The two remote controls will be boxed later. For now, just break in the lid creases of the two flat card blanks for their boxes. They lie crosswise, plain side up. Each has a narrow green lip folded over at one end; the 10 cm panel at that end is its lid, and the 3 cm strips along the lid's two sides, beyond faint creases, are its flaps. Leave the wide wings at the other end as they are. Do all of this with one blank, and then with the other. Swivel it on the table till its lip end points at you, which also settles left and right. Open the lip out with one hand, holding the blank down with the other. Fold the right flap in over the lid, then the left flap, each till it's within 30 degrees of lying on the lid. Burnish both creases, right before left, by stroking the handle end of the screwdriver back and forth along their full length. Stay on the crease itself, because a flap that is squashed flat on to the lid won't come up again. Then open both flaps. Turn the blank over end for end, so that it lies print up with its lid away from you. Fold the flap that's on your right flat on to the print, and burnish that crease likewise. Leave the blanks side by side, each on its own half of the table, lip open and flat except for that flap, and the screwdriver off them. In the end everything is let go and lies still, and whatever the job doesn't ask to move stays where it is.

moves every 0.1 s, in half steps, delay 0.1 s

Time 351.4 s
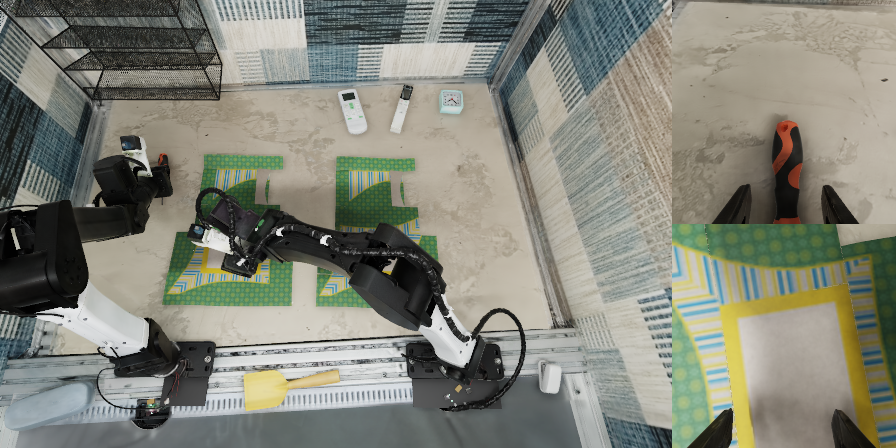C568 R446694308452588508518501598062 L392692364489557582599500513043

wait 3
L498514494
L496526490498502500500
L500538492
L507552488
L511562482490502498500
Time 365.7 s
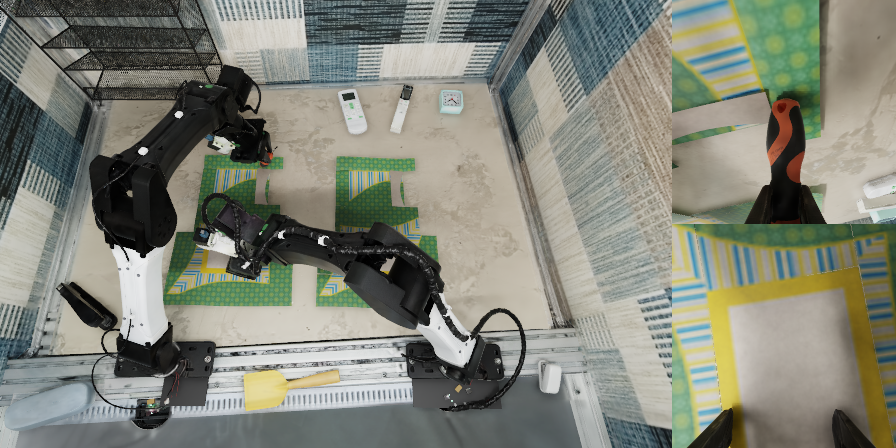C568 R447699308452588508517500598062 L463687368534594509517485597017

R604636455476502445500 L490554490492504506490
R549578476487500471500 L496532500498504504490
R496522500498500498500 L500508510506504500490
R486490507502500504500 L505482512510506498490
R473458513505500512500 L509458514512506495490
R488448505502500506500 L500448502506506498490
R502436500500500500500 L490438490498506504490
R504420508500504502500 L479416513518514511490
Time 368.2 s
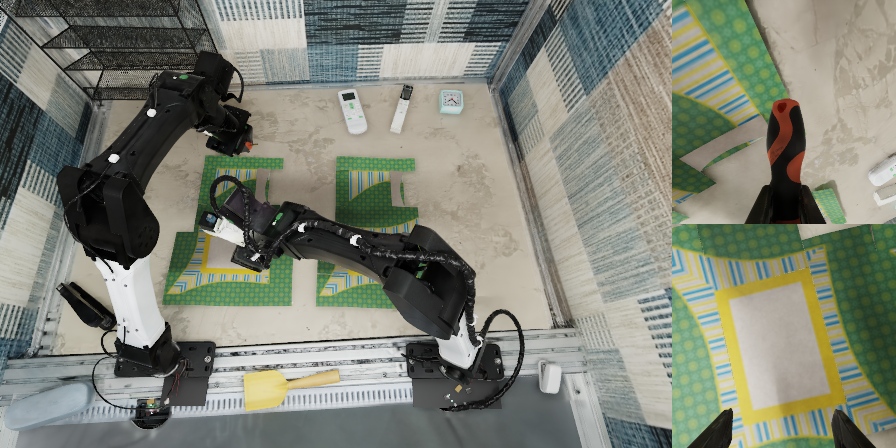C568 R455684310452587513526500596062 L452676369522595521537472589017

hold
hold
R500504500
R502504500
hold
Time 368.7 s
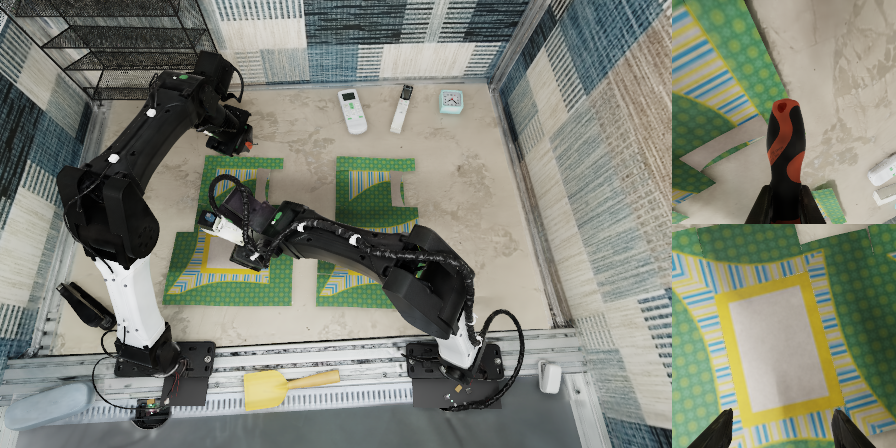C568 R454684310452587513526500596062 L452676369522595521537472588017

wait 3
R555492513498520500500 L453498512525524525490
R611482527498540500500 L405494524552546548490
R657472531496554498500 L377490521563558563490
R660446539502558502500 L366474532573562565490
R649440535504556504500 L370466544575562567490
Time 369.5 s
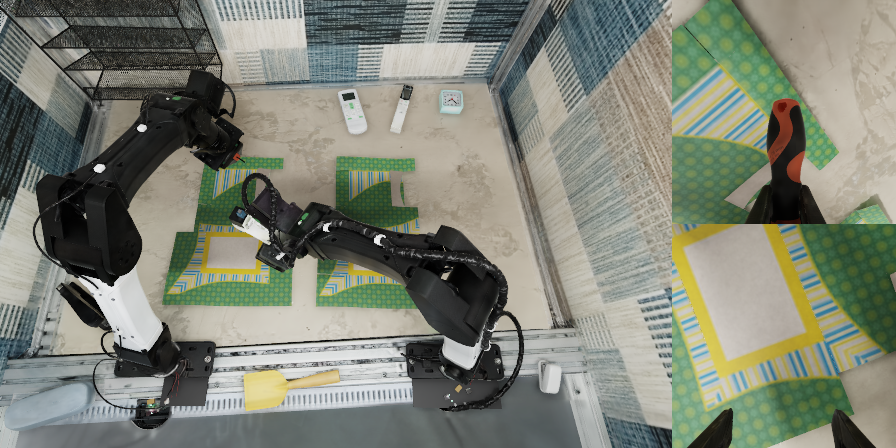C568 R475684313460589520546501589062 L439679364509594533564469571017

R651458523502552500500 L376472542573562567490
R660476511496552494500 L385456555581568576490
R668486506492554492500 L391434571592574580490
R668484506492554492500 L397424567591570578490
R664482503492550492500 L401422556587562572490
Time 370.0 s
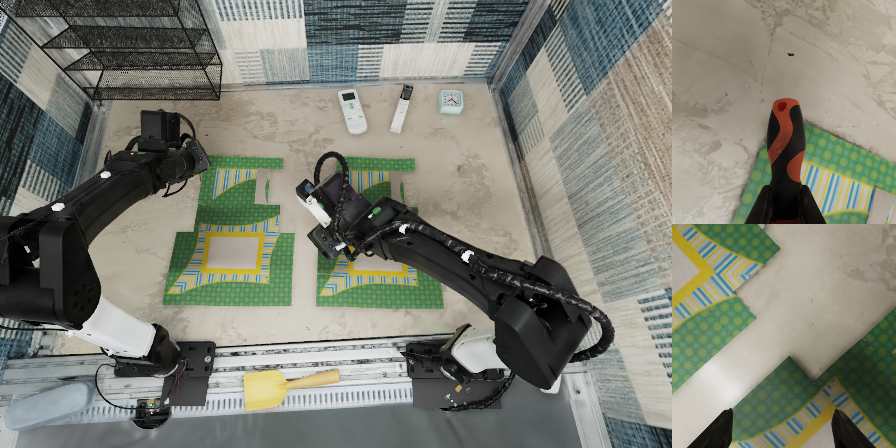C568 R505678318469590531574502567062 L417681364497576565595481527017

R658482503492548492500 L408456536571548559490
R654482503492546494500 L413492522558534549490
R650474509496544496500 L437540511535516528490
R645466515500544496500 L462580506518502511490
R640470514498540496500 L490578504504500500490
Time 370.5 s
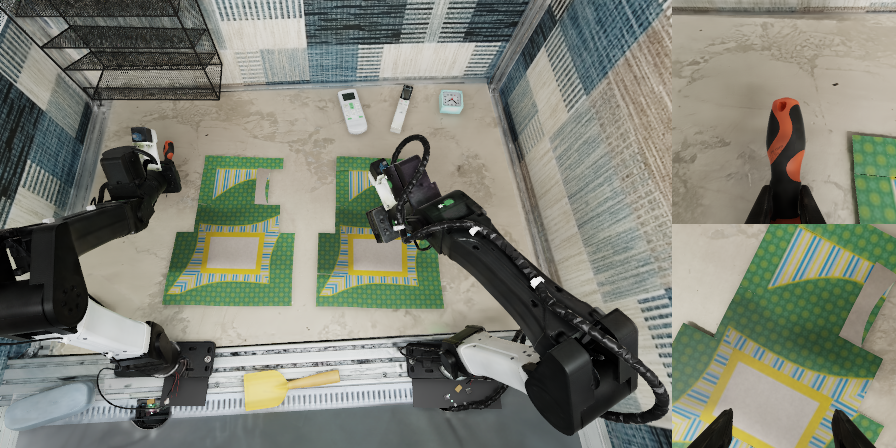C568 R539671324485591540594501533062 L401693361494562578600500508017

R634476512496538496500 L502560500498500498490
R614478513498532496500 L501510514508500500490
R591474514502526498500 L497486524514498501490
R562474511504516498500 L495484524514498501490
R542478508504510500500 L495486524512498501490
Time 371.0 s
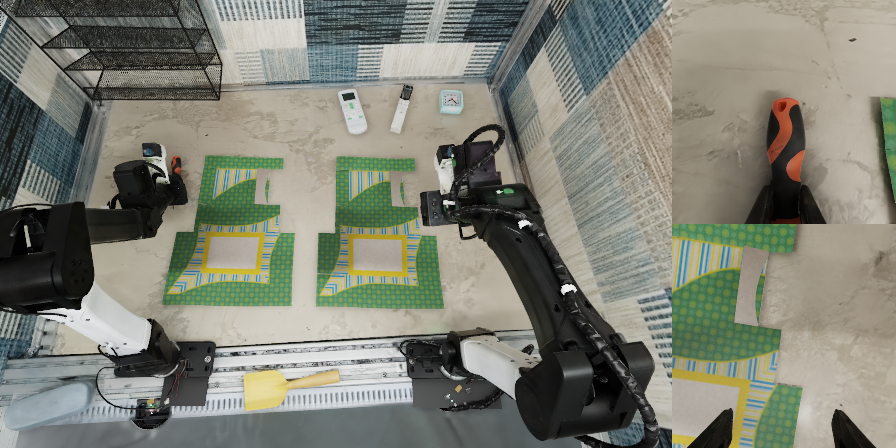C568 R561668328497591541600499509062 L402698360494564577600500508017

R518488501 L495488522510498500490
R502498494500498500500 L495488520510498500490
R492498494 L495488520510498500490
R492498494 L495488520510498500490
R494498494 L495488520510498500490
R494498494 L495488520510498500490
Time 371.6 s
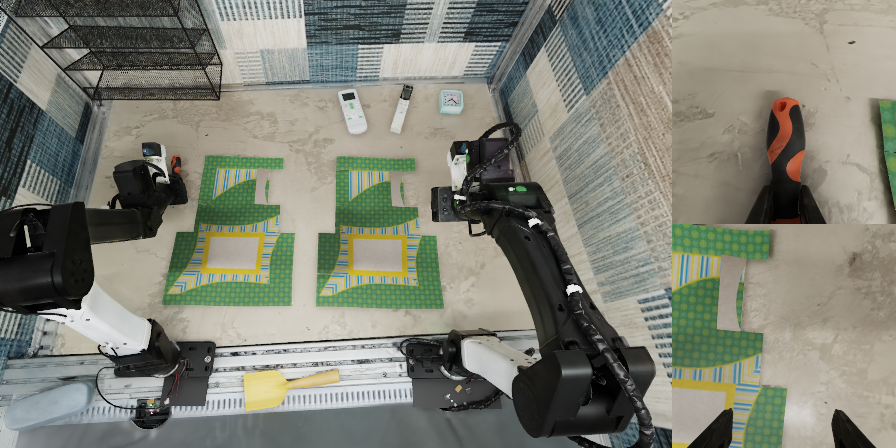C568 R563668329498591541600499506062 L401698361494563578600500508017

R494498494 L495490520508498500490
R494498494 L495492516506498500490
R494498496 L495490512
R496498496 L498492508
R496498498 L498496504
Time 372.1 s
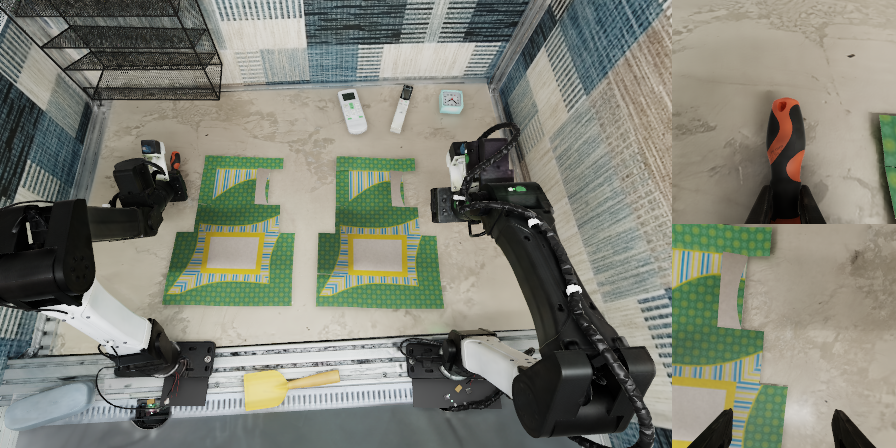C568 R563668328498591541600499508062 L401696363494560579600500508017

hold
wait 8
L500516494
L502530492
L502538490498500500490
L501536488496500500490
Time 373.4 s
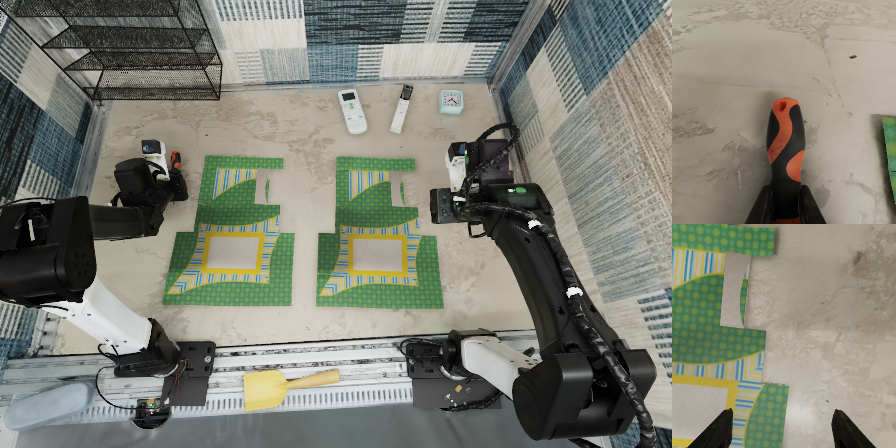C568 R563668328498591541600499508062 L401698364494560580600500508017

L501522488496500500514
L501514488496500500507
L501516480492500500519
L499514476492500500511
L500512464488500497512
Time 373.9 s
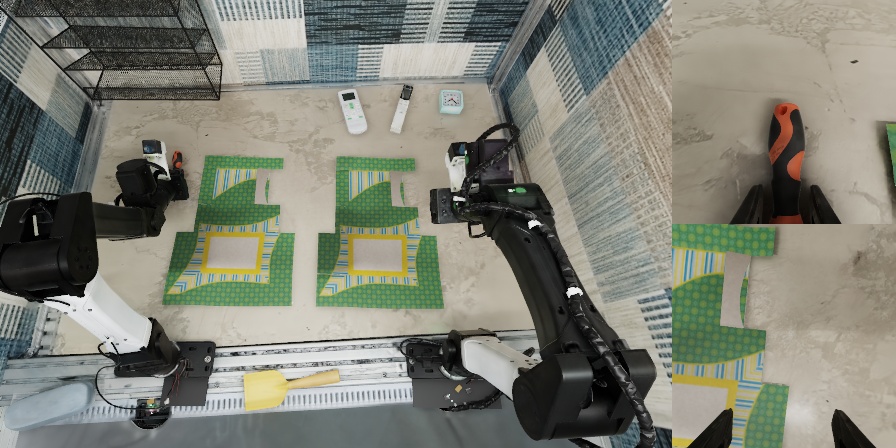C568 R563668328498591541600499508062 L401698364494559581600500508037

L500512452482500497505
L503490444482500497500
L501466440484500497500
L512462447482504499500
L524474451478506499500
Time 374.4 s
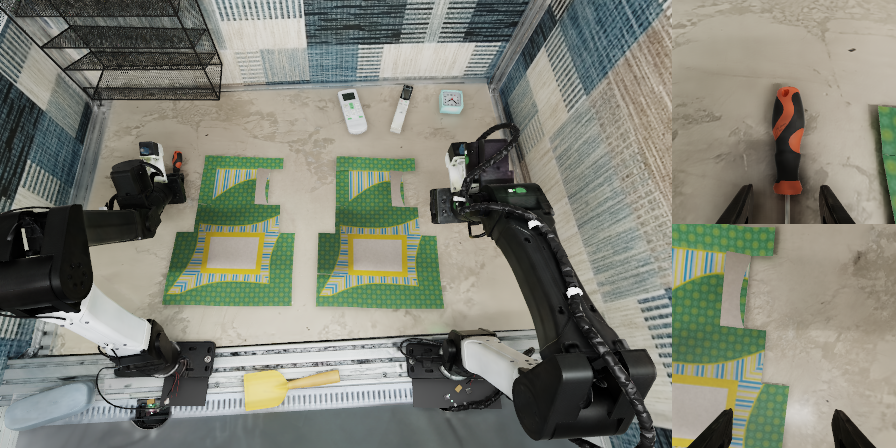C568 R563668328498591541600499508062 L401693360494562578600499509040

L536496422460510498505
L543502398446512498505
L545482382444512499507
L544466378444512501505
L542462374446512502507
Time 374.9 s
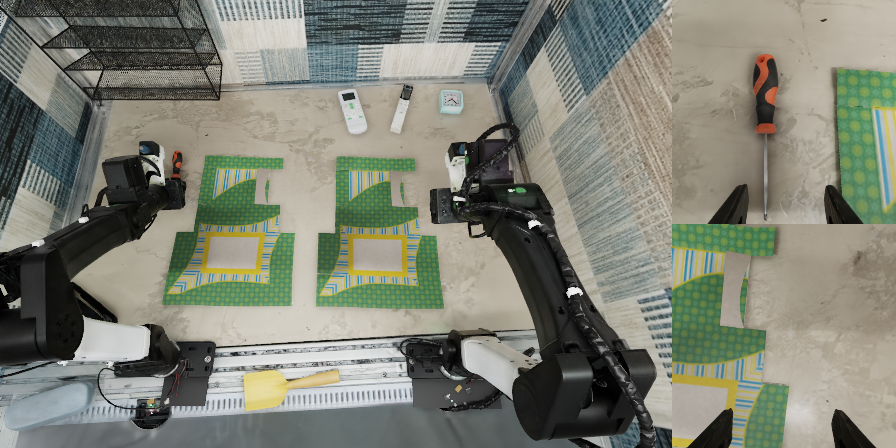C568 R563668328498591541600499508062 L408686347499577564600499504049

L540460370444512501505
L540458374446512502508
L539450382450512504505
L534452403460512502506
L530456421468510503500
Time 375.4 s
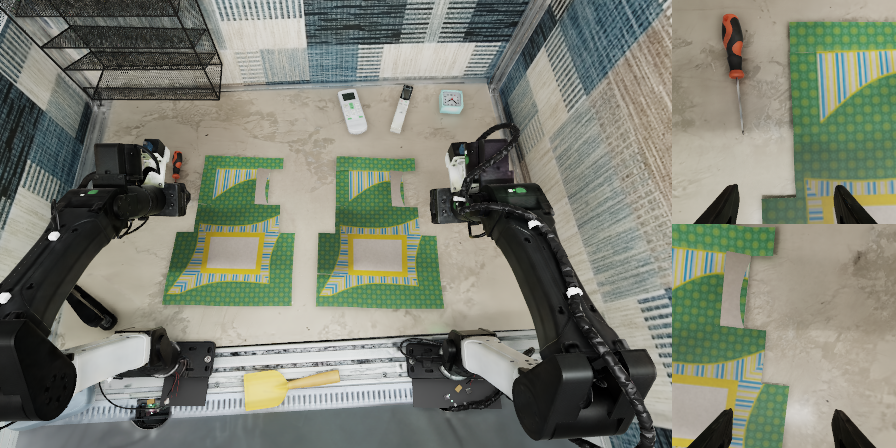C568 R563668328498591541600499508062 L418671333503589546600499494060

L521470443478506503500
L516476461488506501500
L503490472492502502500
L495498478
L495502480
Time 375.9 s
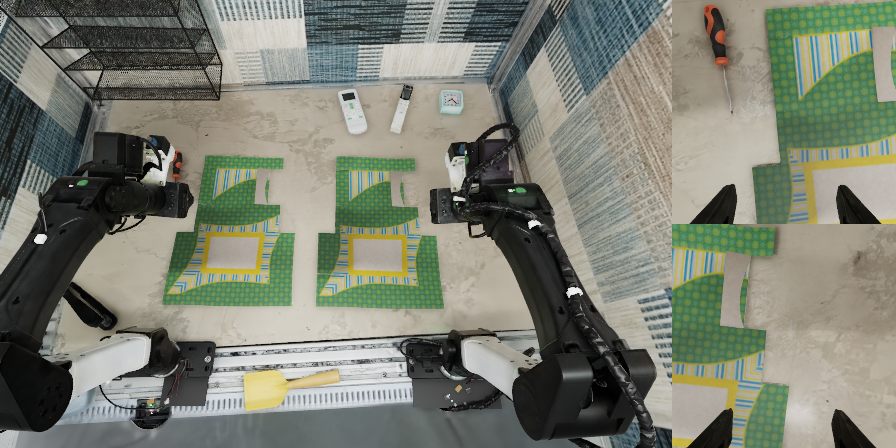C568 R563668328498591541600499508062 L420668331504590543600499491061

L495502480
L497502480
L497502480
L497502480
L497502480
L497500482
L499500486
L498502490
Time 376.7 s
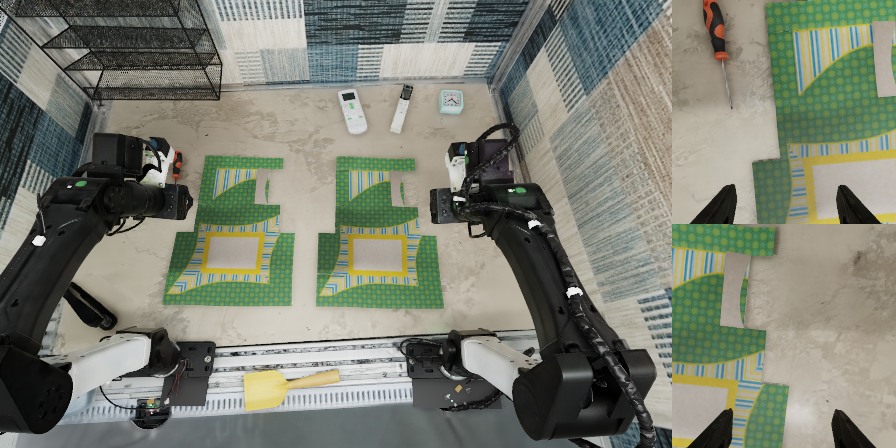C568 R563668328498591541600499508062 L420667329504591541600499491061

L498502494
L498504498
hold
hold
hold
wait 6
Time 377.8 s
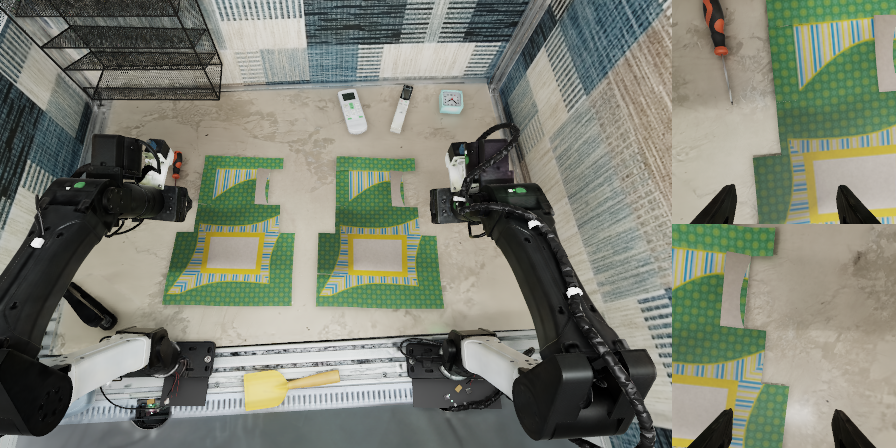C568 R563668328498591541600499508062 L420668328504591540600499491061

hold
hold
hold
hold
hold
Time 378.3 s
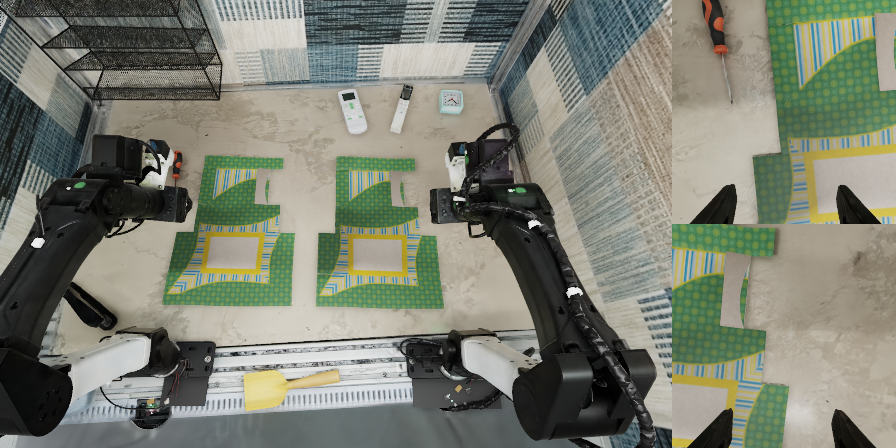C568 R563668328498591541600499508062 L420668328504592540600499491061

done
